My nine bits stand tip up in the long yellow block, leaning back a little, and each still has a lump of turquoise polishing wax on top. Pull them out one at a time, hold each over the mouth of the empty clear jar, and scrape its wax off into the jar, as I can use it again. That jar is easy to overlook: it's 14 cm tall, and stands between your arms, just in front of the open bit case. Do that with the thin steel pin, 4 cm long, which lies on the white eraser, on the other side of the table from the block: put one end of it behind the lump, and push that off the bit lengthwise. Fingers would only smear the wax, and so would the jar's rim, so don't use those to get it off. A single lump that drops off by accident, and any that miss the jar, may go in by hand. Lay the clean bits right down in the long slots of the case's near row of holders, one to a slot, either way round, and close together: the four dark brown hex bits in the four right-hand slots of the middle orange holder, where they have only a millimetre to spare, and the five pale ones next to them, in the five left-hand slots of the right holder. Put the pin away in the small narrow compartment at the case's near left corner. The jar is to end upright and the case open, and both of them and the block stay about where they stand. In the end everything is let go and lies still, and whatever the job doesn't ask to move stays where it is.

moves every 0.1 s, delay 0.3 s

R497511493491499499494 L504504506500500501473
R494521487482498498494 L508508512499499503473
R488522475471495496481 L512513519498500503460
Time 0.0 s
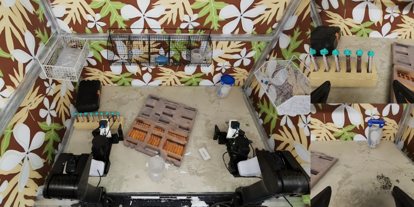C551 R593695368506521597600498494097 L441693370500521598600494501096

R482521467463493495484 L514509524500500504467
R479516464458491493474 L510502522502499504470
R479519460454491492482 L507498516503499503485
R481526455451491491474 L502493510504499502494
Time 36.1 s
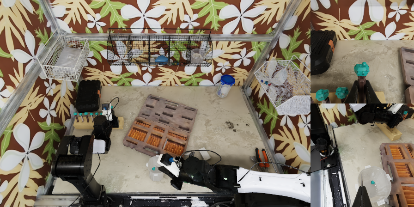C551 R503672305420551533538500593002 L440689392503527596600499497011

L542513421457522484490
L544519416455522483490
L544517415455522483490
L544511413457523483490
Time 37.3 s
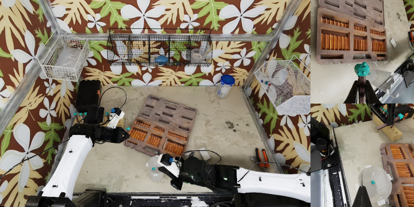C551 R503673305420551532537500593002 L470674340563574525577445467011

L542494432471513488490
L542500442475507491490
L535504453482502495490
L530503463489500496490
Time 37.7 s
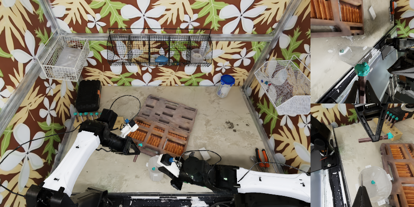C551 R503673305420551532537500593002 L484674319573567487561427470011

L520501475492498498490
L513502482493498499490
R499505500499500498499 L506502489494498500490
R498511501499500496499 L501503491494498501490
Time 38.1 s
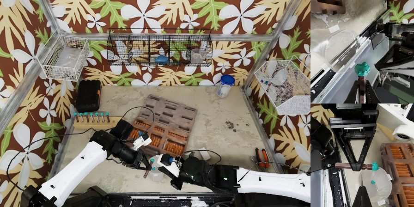C551 R503673305420551532537500593002 L495675304574561472555421474010

R497515501499500495499 L499503491495499501490
R497515501499500495499 L497503491496500501490
R498508501 L497503490496500501490
R499504500 L497503490496500501490
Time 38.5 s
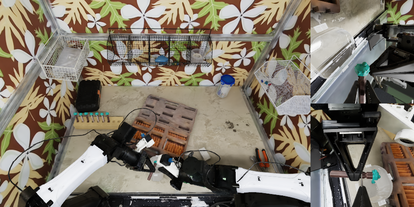C551 R503674305421553532537500593002 L498675303576559472555419477010

L498501491497501501490
L498501494497501501490
L498501496
L499501497
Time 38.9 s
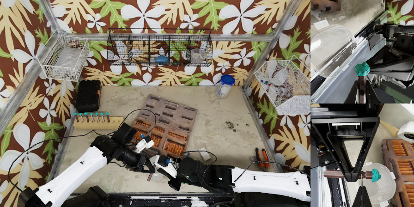C551 R502677305423555531537499593002 L498676302576559472555419478011

L500501498
hold
hold
hold
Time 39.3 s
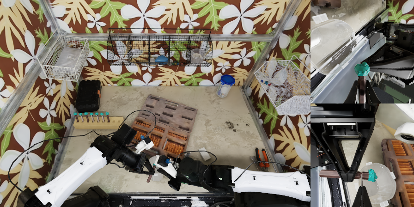C551 R502677305423555531537499593002 L497676301575559471556420480011

hold
hold
hold
hold
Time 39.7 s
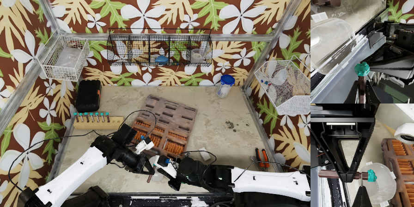C551 R502677305423555531537499593002 L497676301575559470556419480011

R500500500
R500502500
R501501504500502499499
R503501508500503500499
R504500512500504500499
R506500516500505500499
R506500518500506500499
R507499519500507500499
R508499521501508500499
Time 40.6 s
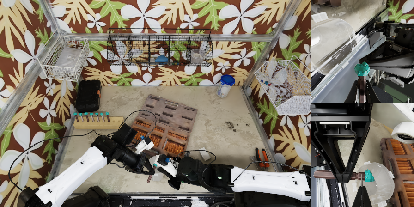C551 R502678306424556532539500592002 L497676301575559470556419480011

R508499522501509500499 L499499497
R507499519502508499499 L499499497
R504499511501505500499
R503494505501503501499 L498499508501500500490
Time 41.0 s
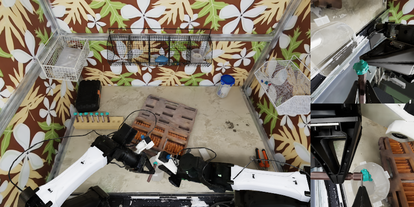C551 R503678309424556533541501591002 L498676302575560471556420480011

R504488504502502503499 L496499517502501500490
R504483501502502505499 L495498541501500501490
R504477499503501507499 L495493564502499501490
R501480493503499506499 L498492581510499509490
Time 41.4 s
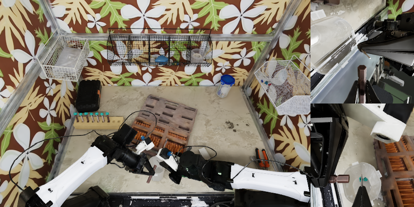C551 R504678312426556536544500590002 L497676301574559468555419480011

R499486488502497504499 L499494584517500516490
R496492484501496502499 L503496581524499526490
R495494483501495502499 L504499579526495532490
R496494486501496502499 L510516574526494532490
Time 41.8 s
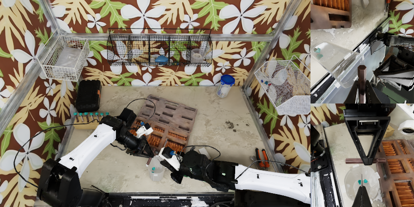C551 R505674311423552537544500590002 L497676322573562471559422482011

R497494490501497502499 L513532573525492530490
R499494495 L510554560519492523490
R500494497 L507565549516492516490
R500494499 L502563534512493510490
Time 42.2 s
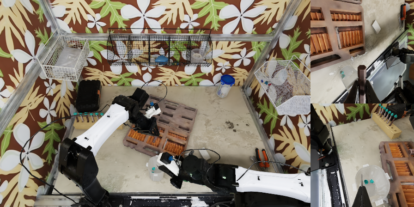C551 R503674306421552532538500592002 L503675344557582489574444464011

R500494498 L500560525509494507490
R500494499 L501548521507495504490
R500495499 L502540519507496503490
R500494499 L501528516506496503490
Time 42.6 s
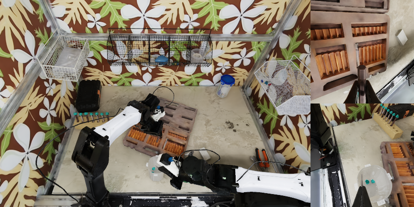C551 R503674305421552532538500593002 L506694352543590497583459461011

R500495500 L500520514505496503490
R500496500 L500512513505496503490
R500498501 L498509512504496503490
L497508511503497503490
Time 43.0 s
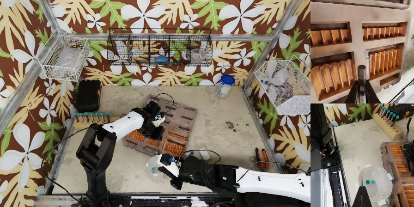C551 R503673305420552531537501593002 L506706354542591498583461461011

L496508510503497504490
L496508509503497504490
L496508509503497504490
L496507508502497503490
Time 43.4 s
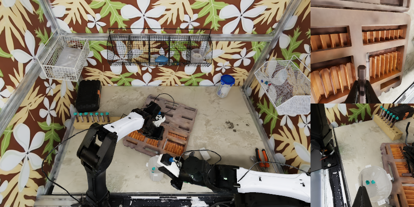C551 R503673305420551532537500593002 L507707354543590499583460461011

L497504505501498502490
L498502503
hold
hold
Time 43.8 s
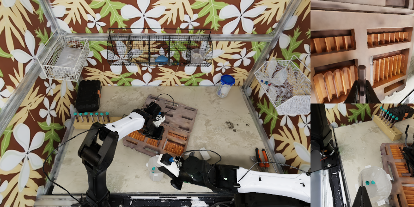C551 R503672305420551532537500593002 L506708356541591502585463461011

hold
hold
L501502502501500499490
L502505504
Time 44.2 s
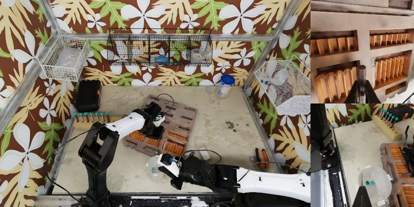C551 R503672305420551532537500593002 L506709357540592503585464462011

L502509503501500498490
L501513502
L499512499
L499510499499499499490
L500505501
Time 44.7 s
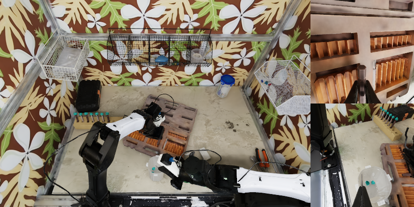C551 R503672305420551532537500593002 L507710357540591503585464462011

L500502502
L500501500
L499501499
L498502497
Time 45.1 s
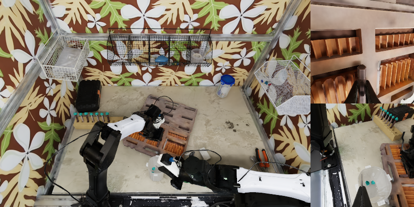C551 R503672305420551532537500593002 L506713357540591503585464462011

L497502495
L497502493
L496502492
L496502492
L496502492
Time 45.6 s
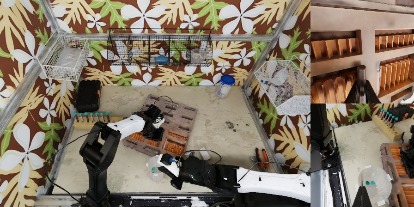C551 R503672305420551532537500593002 L506713357541591504585463462011

L496502492
L496502492
L496502492
L496502493498501502490
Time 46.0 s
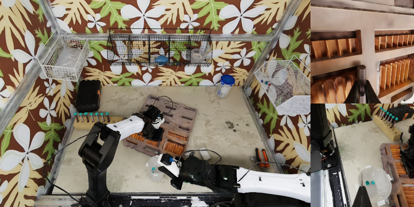C551 R503672305420551532537500593002 L506713357542591505585463462011

L497501494
L496501494
L496501495
L496501495
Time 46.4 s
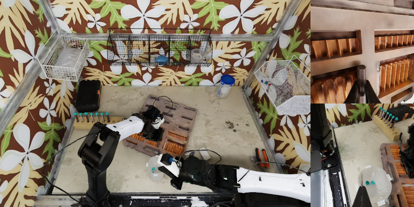C551 R503672305420551532537500593002 L506713357543590506585463462011

L497501496
L498501497
L498501498
hold
hold
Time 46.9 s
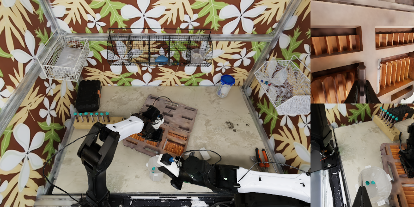C551 R503672305420551532537500593002 L506713356542591504585463462011

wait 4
L499501499499500500514
L499501499499500500506
hold
L503499502
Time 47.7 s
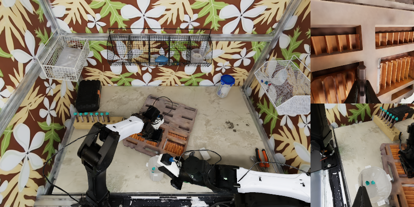C551 R503672305420551532537500593002 L506713356542591504585463462011

L502500503
L502500503
L502500503
L502500503
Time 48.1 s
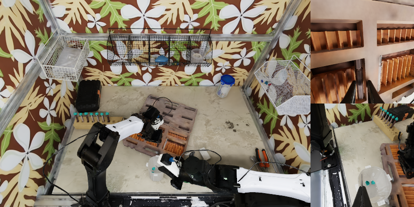C551 R503672305420551532537500593002 L505713355541591503585463462017

L502500503
L500492501500499500500
L499484499499499501500
L496465502502498501500
L496446508506498499500
L480439526522493497500
L467439542537489495500
L447456546544485496500
L439471548546484497500
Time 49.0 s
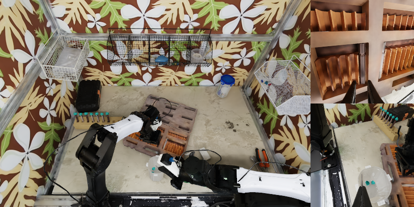C551 R503672305420551532537500593002 L501709351535594499587467464016

L439477551548485498500
L441473554551485498500
L441464557555486498506
L440456559558486498506
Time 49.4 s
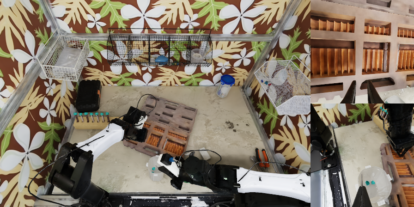C551 R503672305420551532537500593002 L482703356532589531592477469016

L440452557558486499505
L440448554557487500500
L447448549553489502500
L451450544549490502500
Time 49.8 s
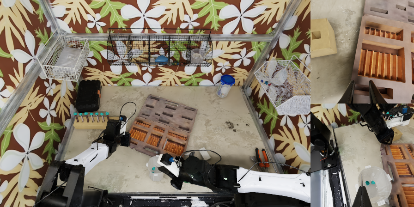C551 R503672305420551532537500593002 L459708362522574563597489480022

L463452537542493502500
L472450532538496502500
L481449528533498503500
L485456523528499503500
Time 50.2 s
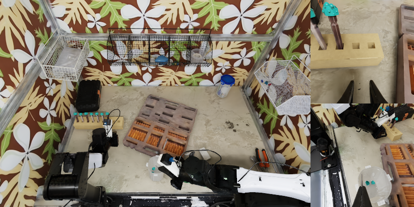C551 R503672305420551532537500593002 L439711369507554584600496495023

L492460518523500502500
L496462515519501502500
L499462514518502502500
L500464513516502501500
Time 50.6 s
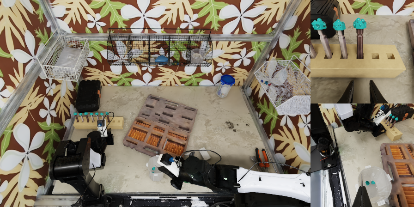C551 R503672305420551532537500593002 L432709373501541591600497500023

L500466512515502501500
L499468511514502501500
L499470511514502501500
L499473510512501501500
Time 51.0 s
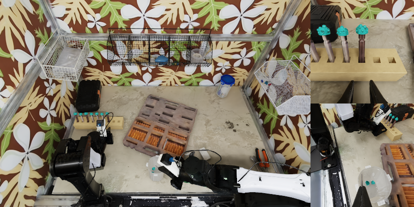C551 R503672305420551532537500593002 L432708374501537593600498500023

L500478508510501501500
L500484507507500501500
L500489505505500501500
L500493503
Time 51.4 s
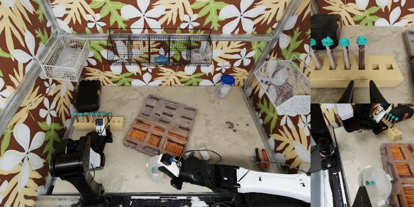C551 R503672305420551532537500593002 L432703375502530595600498498023

L500498501
hold
hold
hold
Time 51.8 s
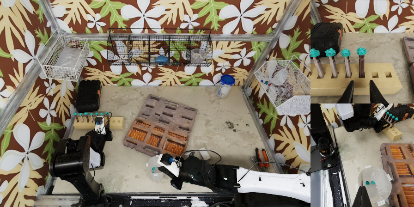C551 R503672305420551532537500593002 L432700377502525597600499498023

L500503507
L499504514
L499507519
L500513520497499500500
L501515518497499500500
L500515517497499500500
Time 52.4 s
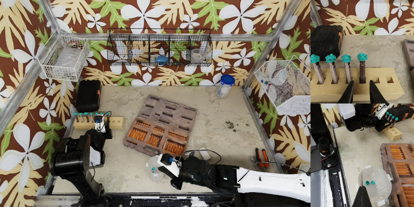C551 R503672305420551532537500593002 L431698380502523597600499498023

L498513513497498499500
L498511510497498499500
L498510505497499499500
L499512501497499499500
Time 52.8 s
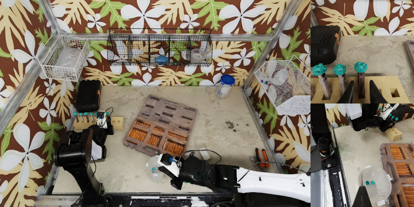C551 R503672305420551532537500593002 L432700387503523597600499497023

L499513498496499499500
L499513498496499499500
L499511498496499499500
L499511498496499499500
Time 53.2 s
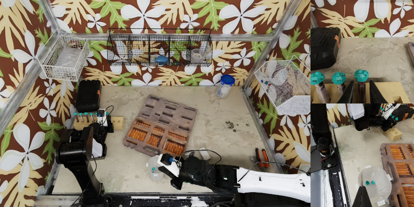C551 R503672305420551532537500593002 L432700389503522597600500497023

L499510498497499499500
L499509498497499499500
L499506498
L500502499
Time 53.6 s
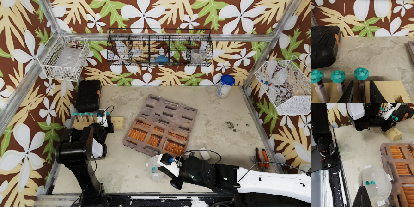C551 R503672305420551532537500593002 L432701389503523597600499497023

hold
hold
hold
hold
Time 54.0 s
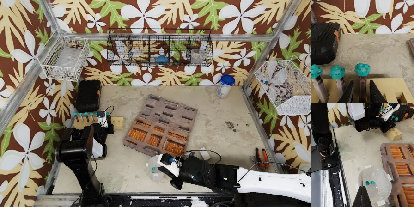C551 R503672305420551532537500593002 L431703388502525597600499498023

hold
L500499499500500500477
L500499499500500500477
L500499499500500500490
L500499499501500500490
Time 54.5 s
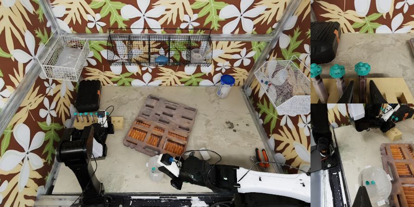C551 R503672305420551532537500593002 L432703388502526597600499498017

L500499499500500500490
L500495500
L500492501498500500490
L500483502
L500475505498500500490
L500462510498500500490
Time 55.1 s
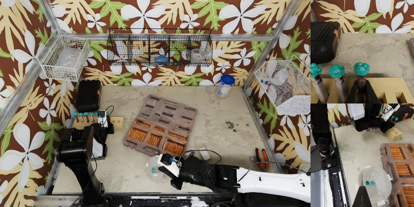C551 R503672305420551532537500593002 L432703388502527596600498498011

L501452513498500500490
L511451500491505496490
L521460483482510493490
L534479457471516489490
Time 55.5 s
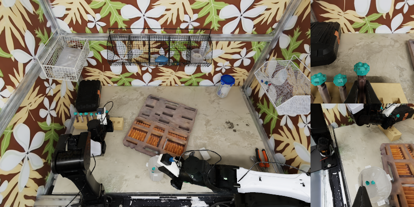C551 R503672305420551532537500593002 L432696389502530595600498498011

L544494439465521485490
L550508427460524483490
L552513422458525483490
L553510421458525483490
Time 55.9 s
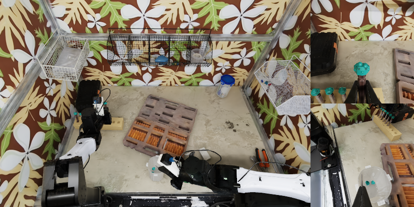C551 R503672305420551532537500593002 L436677385511538592599493491011

L552503420460525482490
L551497419461525482490
L550493418463525482490
L551490418463525482490
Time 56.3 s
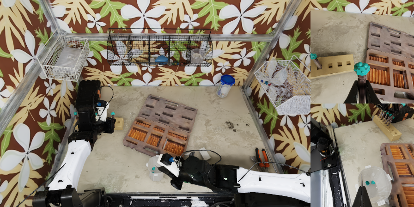C551 R503672305420551532537500593002 L450677364536564568593473476011

L550489419464525481490
L549488422464524481490
L548487426465523481490
L548487428466521482490
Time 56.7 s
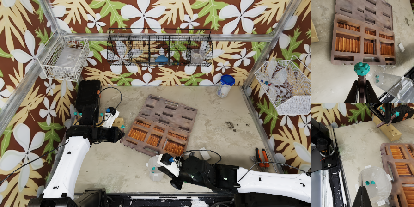C551 R503672305420551532537500593002 L464676343557575533582451470011

L547486430467518483490
L547489441473512486490
L546495451478506489490
L539499462485502492490
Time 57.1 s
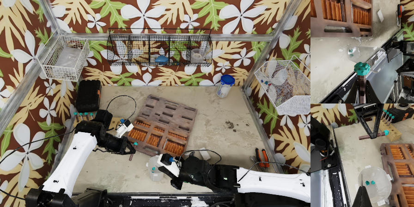C551 R503672305420551532537500593002 L479675321570571492567432470011

L534497473491499493490
L525496483493498494490
L518497489494498495490
R499506501499500498499 L511496495495498496490
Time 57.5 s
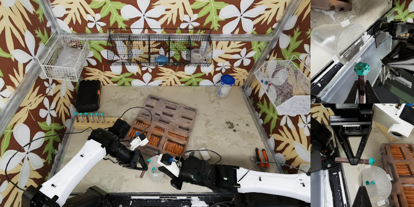C551 R503672305420551532537500593002 L491676304571564471559423475011

R498512501499500496499 L507496497496499497490
R497515501499500495499 L504495498497500497490
R497518501498500494499 L503496497497501497490
R498514501499500495499 L502496496497501497490
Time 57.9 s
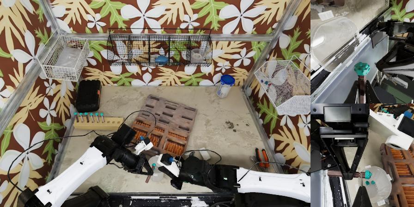C551 R503673305420551532537500593002 L496677301573562471558421478011

R498509500499500497499 L502496496497501497490
R499506500 L502497496497501498490
R499506500 L502498497
R499506500 L501499498
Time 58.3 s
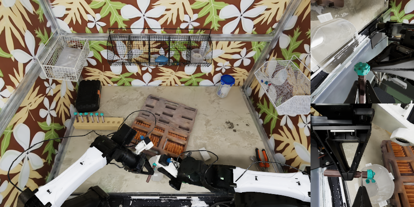C551 R502676305422554532537500593002 L497676301574561471557421479011

R499506500
R499505500
R500503500
hold
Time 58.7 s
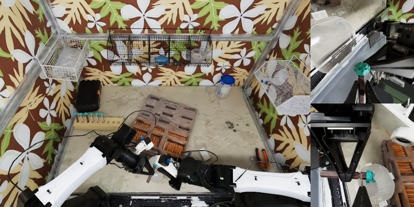C551 R502676305422554531537500593002 L497676301575559470556419480011

hold
hold
hold
hold
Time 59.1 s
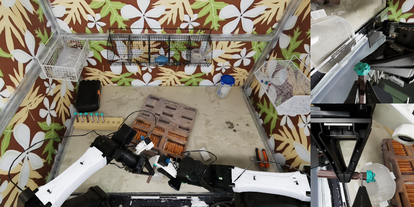C551 R502677305423555531537500593002 L497676300575559469556419480011

R500501500
R500503500500500499499
R501503504500502499499
R503502508500503499499
R504501512500504499499
R506501515500505499499
R507501518500506499499
R507500519500507500499
